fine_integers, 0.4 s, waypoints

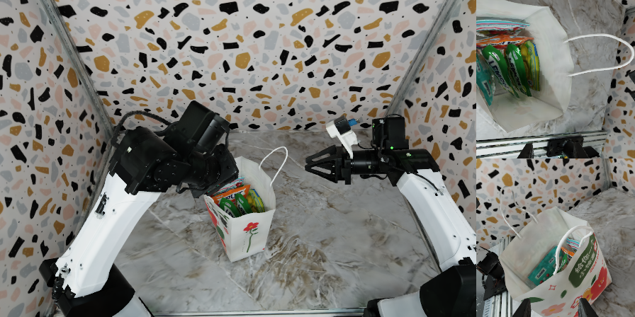R 312 -129 337, 17 95 -25, 88 -26 -40, 36. L 240 71 391, 43 -43 -79, 22 -80 55, 28. Camera -115 58 883, 63 -1 -77, -2 -100 0
31176,-12900,33707,-17074,-8927,-9143,3612,23969,7083,39067,25207,4604,5017,2825

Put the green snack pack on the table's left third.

32360,-7991,32755,-17294,-8773,-9537,3572,24704,2647,29819,27468,5723,2411,2820
